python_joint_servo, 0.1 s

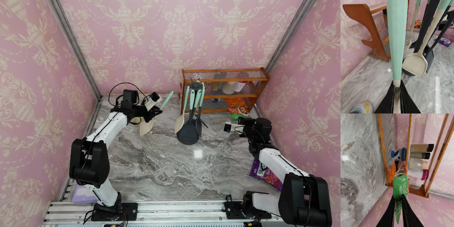R joints -7 72 34 17 -8 -93, 395 -329 175, 93 3 -36, 36 1 93, 14. L joints -10 98 77 -21 45 35, 422 104 217, 40 -79 -47, -91 -42 -6, 11. Camera -121 60 857, 63 -1 -77, -1 -100 1
right.servo_j([-0.121, 1.260, 0.601, 0.301, -0.141, -1.625])
right.gripper.move(0.014)
left.servo_j([-0.179, 1.702, 1.347, -0.364, 0.779, 0.615])
left.gripper.move(0.011)

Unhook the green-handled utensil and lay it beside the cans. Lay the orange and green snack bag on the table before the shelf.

right.servo_j([-0.082, 1.291, 0.511, 0.409, -0.072, -1.590])
right.gripper.move(0.000)
left.servo_j([-0.147, 1.729, 1.387, -0.538, 0.716, 0.764])
left.gripper.move(0.000)
